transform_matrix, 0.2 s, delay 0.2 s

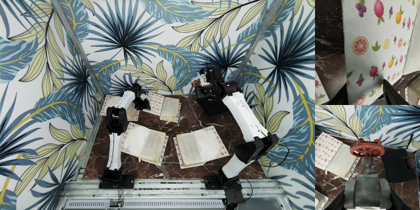R 424 -194 335, 70 9 -71, 21 -98 7, 58. L 492 157 76, 10 -43 -90, -15 -90 41, 51. Camera -140 45 879, 64 3 -77, 1 -100 -3
right matrix: 0.688 0.208 0.696 0.424 0.199 -0.975 0.094 -0.194 0.698 0.074 -0.712 0.335; gripper: 0.058
left matrix: 0.983 -0.153 0.103 0.492 -0.095 -0.900 -0.426 0.157 0.158 0.409 -0.899 0.076; gripper: 0.051

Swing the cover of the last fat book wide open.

right matrix: 0.688 0.209 0.695 0.424 0.200 -0.975 0.095 -0.193 0.697 0.074 -0.713 0.335; gripper: 0.017
left matrix: 0.983 -0.174 0.051 0.486 -0.127 -0.863 -0.489 0.153 0.129 0.474 -0.871 0.074; gripper: 0.052
